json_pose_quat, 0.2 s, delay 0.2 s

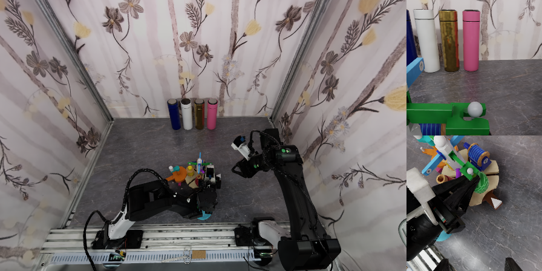R 210 -210 248, 28 53 -80, 65 -72 -24, 45. L 273 -105 130, 100 -9 0, -9 -100 2, 10. Camera -141 -59 877, 64 -1 -77, -2 -100 0
{"right": {"position": [0.210, -0.210, 0.248], "rotation": [0.214, -0.898, -0.308, -0.230], "gripper": 0.045}, "left": {"position": [0.273, -0.105, 0.130], "rotation": [0.040, 0.706, -0.026, 0.707], "gripper": 0.010}}

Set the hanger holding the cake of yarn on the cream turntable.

{"right": {"position": [0.211, -0.210, 0.248], "rotation": [0.214, -0.898, -0.309, -0.230], "gripper": 0.046}, "left": {"position": [0.273, -0.099, 0.127], "rotation": [0.041, 0.706, -0.028, 0.706], "gripper": 0.000}}
